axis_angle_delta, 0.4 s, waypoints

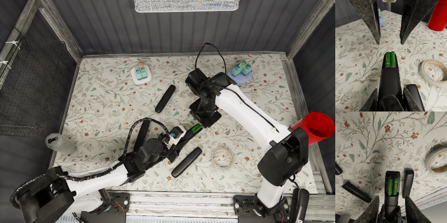R 291 -80 153, -4 11 -99, -74 -68 -5, 36. L 231 -9 121, 58 -70 -41, -77 -63 0, 33. Camera -1 -3 868, 42 7 -90, 2 -100 -6

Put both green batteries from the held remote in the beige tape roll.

right position: -0.9 1.5 -1.4; rotation: 0.18 0.80 -0.57 4.3; gripper: 3.5
left position: 0.0 0.0 0.0; gripper: 0.0
